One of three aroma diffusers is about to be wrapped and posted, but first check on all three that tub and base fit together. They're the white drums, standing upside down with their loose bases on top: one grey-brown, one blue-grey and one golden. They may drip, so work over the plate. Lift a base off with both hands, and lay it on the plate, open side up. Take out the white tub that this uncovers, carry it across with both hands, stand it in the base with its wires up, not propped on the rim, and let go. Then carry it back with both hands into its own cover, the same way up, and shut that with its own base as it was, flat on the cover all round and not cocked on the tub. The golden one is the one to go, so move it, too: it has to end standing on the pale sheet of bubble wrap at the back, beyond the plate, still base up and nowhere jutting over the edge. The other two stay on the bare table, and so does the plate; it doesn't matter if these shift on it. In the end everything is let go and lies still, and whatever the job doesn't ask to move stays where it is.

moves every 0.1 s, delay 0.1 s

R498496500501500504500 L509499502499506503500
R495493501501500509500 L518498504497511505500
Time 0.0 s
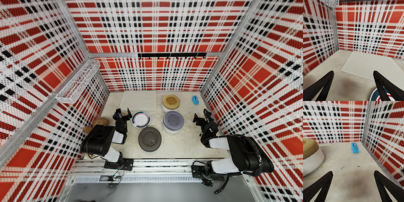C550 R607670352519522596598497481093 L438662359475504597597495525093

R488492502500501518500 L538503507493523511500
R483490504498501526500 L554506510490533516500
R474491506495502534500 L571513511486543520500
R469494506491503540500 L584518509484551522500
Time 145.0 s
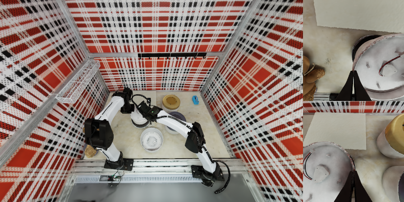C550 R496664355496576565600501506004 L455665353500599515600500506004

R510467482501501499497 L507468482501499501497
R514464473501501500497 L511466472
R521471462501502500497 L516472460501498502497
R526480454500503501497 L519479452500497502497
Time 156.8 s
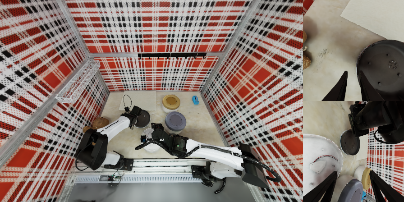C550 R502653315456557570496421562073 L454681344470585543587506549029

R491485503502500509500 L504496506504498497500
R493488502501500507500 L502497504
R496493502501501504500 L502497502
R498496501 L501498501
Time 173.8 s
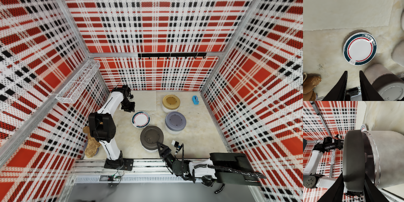C550 R510668292439513578506599489036 L460664356519598504598482491029

R500499498
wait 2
R502500498501501499514
R504501497501502500507
R508504494500502500506
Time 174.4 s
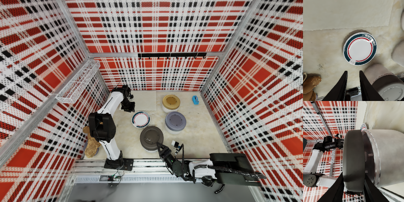C550 R510668291439512578506599489040 L460664356519598504598482491029

R511508492
R514508490
R514506488
R514503488
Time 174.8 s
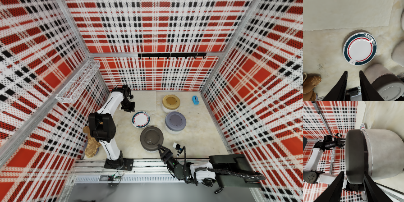C550 R513669288438512577508599490042 L460664356519598504598482491029

R513501489499503501500
R511499493499503501500
R509498495
R507499499
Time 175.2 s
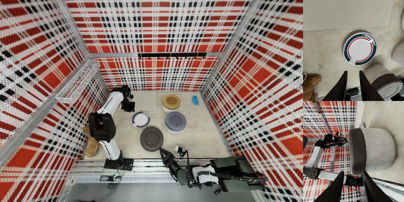C550 R515670283438512577507599490042 L460664356519598504598482491029

R506502501
R505503502
R504504502
R504504502
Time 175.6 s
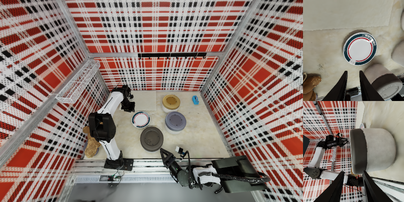C550 R516669283438511578505599490042 L460664356519598504598482491029

R504504501
R503503501
R502502501
hold
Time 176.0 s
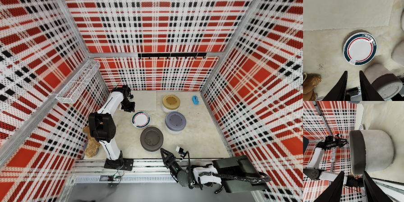C550 R516670283439512579507599490042 L460664356519598504598482491029

hold
hold
hold
hold
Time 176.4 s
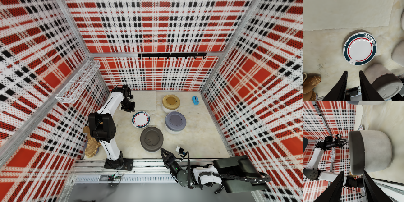C550 R517670283440513579507599489042 L460664356519598504598482491029

R502490497500498502500 L504500502500502498500
R505481494500497504500 L508500503499504496500
R509479493500497502500 L517500509500509492500
R511485494501497498500 L527501516500513488500
R517492511504506491500 L538502524502518484500
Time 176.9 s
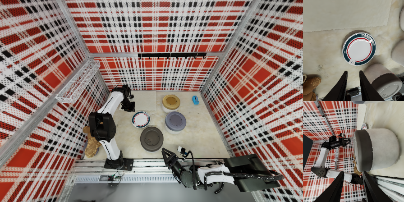C550 R519663281437509577501599489042 L461664357521598503597479488029

R522496527506514486500 L546503526503521481500
R529494549507523478500 L550503527505523479510
R534489565507530474500 L551503528507523478510
R535482572504531472500 L551502529510523477526
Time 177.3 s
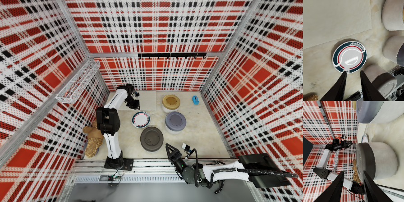C550 R526660291451511586508599492042 L472667365536593500589466471036

R535483572500529469500 L552502530512523476521
R535487572494524468505 L552501531515523476531
R534489571489520469500 L552500533517523475520
R532496571483513473519 L552499533520523475518
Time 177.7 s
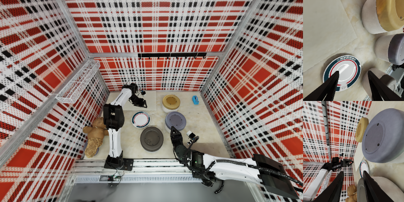C550 R539651317489518598526596486045 L485669373552585499574454450072

R528505571478509476517 L552498534523523474508
R527514572473504482527 L551498533526523474500
R526519573470501488519 L551497534529523473500
R526525574469497498521 L550496534532524473500
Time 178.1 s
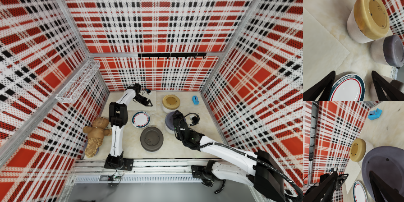C550 R552648342513535593537585463076 L498672381568573502553453429085

R526530574470495506511 L550494534535524473500
R525537573472494514506 L548493531537524473500
R524540573474493520500 L547492528539524474500
R520538565479493523500 L541492523538521476500
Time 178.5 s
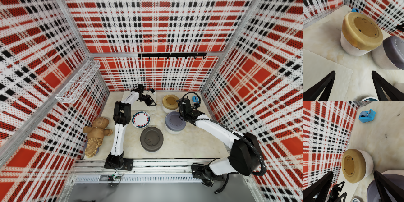C550 R565655369516559580530574440092 L510675389582557505528468410085

R516534557485494524500 L536492520536519479500
R509525539490495519500 L527493514528514483500
R505517529494497514500 L519498509520511487500
R497508516497497509500 L513500505512508491500
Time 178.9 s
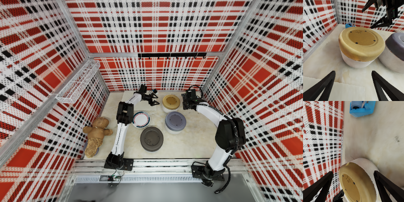C550 R576665386505572569516568428092 L518674395590543507512493401085

R494503510499497506500 L509502501507506494500
R495501507500498504500 L507502499505505495500
R496501507500498503500 L506501499504505495500
R497501507501498503500 L506501498503505495500
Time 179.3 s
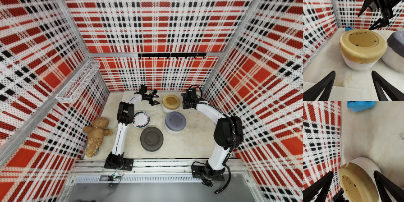C550 R575666387500574568514567427092 L520674396591540508509499400085

R497501508501499503500 L506502498502504496500
R497501507 L505503498501503497500
R499500506 L504501499501502498500
R500499504 L502499500
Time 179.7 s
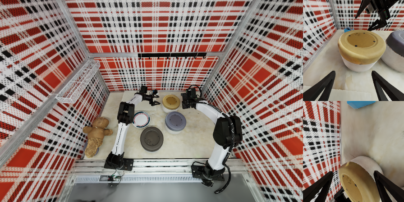C550 R573666388498574567514567427092 L521674396593537506506500400085

R501498503
R501497503
R501498502
hold
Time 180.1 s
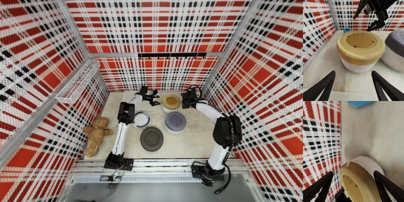C550 R573666389497574568513567427092 L521674395593536505505501400085

hold
hold
hold
hold
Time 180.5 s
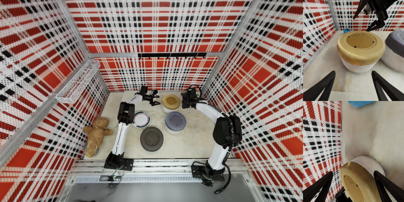C550 R573666389497573568513568428092 L521674396593536505505501400085

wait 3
R501503502 L501501499
R502505505 L503501498500501500500
R502510510 L507502495
R502513513 L510502493500502501500
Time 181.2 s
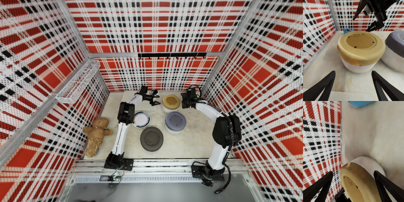C550 R573667390497573568513568428092 L521674396593536505505501400085

R501515515 L514502491500503501500
R500515516 L515502489500503501500
R497512515 L513502490500503501500
R494509513 L511502491500503501500
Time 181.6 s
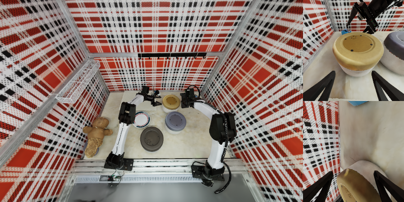C550 R574673395498574567512567427092 L525674393593536502502502400085

R493504509 L508502493
R493501505 L506502495
R495498502 L504502496
R496498501 L502502497
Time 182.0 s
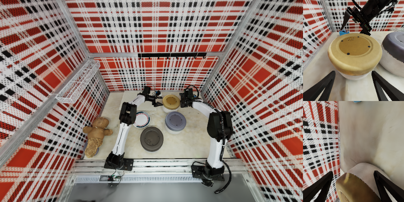C550 R574675398498574568512567427092 L528674392593536500500502400085

R497499500 L501502498
R497500500 L501502498
R497500500 L501502498
R497500500 L501502498
R497500500 L501502498
R497500499 L500502499
R497501499 L499502500
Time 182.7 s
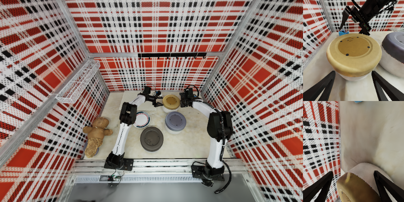C550 R574674398498573568512568428092 L528674391593536500499502400085

R498501499 L499502500
R498501499
R500501500
hold
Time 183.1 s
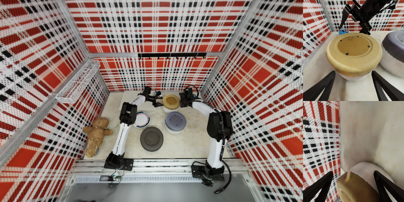C550 R573674398498573568513568428092 L528675391593536500500502400085

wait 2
R498500500 L503498498
R496499500500499501500 L507498497499501499500
R488494502502497503500 L515497490499503498500
R480489504504496506500 L521494485499505497500
R473485506506495508500 L524494480498507496500
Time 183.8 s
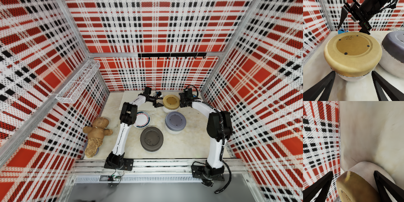C550 R572674398497573568513568428092 L529675390593537500499501400085

R466481508508493510500 L528493474497509496500
R466479509508493509500 L529493473497510496500
R466477509509493509500 L529493472497510496500
R466475509509494507500 L529493472498510496500
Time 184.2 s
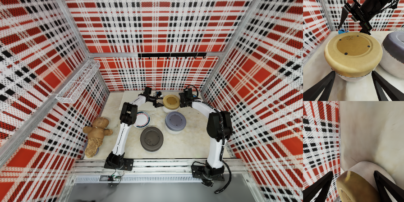C550 R572674398497573568513568428092 L530675391593536500500501400085

R467473509508494505500 L529492472498510496500
R467471509507494502500 L530491472498511495500
R466469508505494499500 L530489471498511495500
R463468507503492497500 L529487471499511494500
R461470506502490495500 L530485471499512494500
